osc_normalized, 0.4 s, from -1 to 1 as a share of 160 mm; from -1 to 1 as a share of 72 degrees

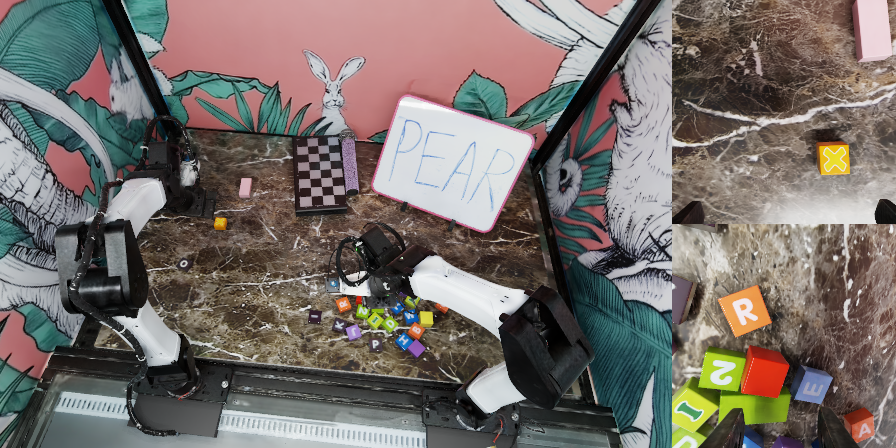R 228 -73 75, 23 23 -95, 95 15 27, 43. L 392 376 105, 42 4 -90, 1 -100 -4, 93. Camera -140 -20 920, 54 4 -84, 10 -100 2

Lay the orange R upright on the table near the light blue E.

[-0.016, 0.278, -0.010, -0.037, 0.024, 0.112, 0.08, 0.093, 0.053, 0.037, -0.004, 0.002, 0.012, -1.00]
